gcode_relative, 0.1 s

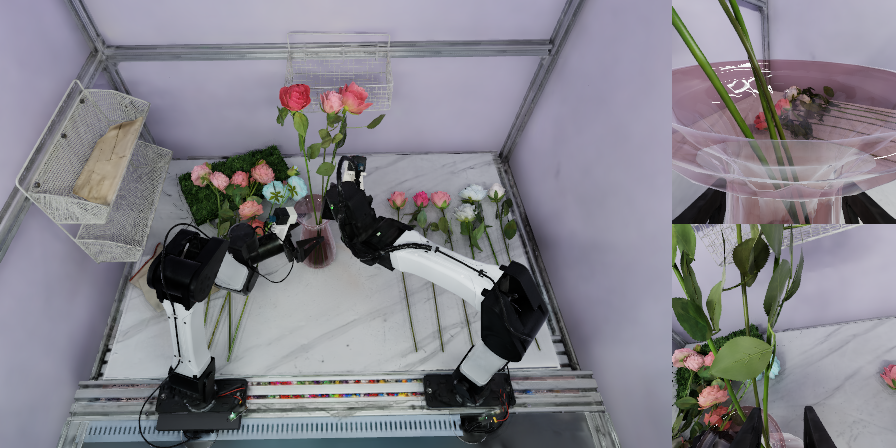R 390 -17 278, 92 18 -35, 8 -95 -29, 26. L 371 51 142, 42 -91 0, -91 -42 1, 74. Camera -194 -6 994, 56 0 -83, -2 -100 -1

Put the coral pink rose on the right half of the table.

T1 G91 G1 X2.5 Y1.5 Z0.5 A0.0 B-0.5 C-0.1 S26.0
T2 G91 G1 X0.0 Y0.0 Z0.0 A0.0 B0.0 C0.0 S66.4
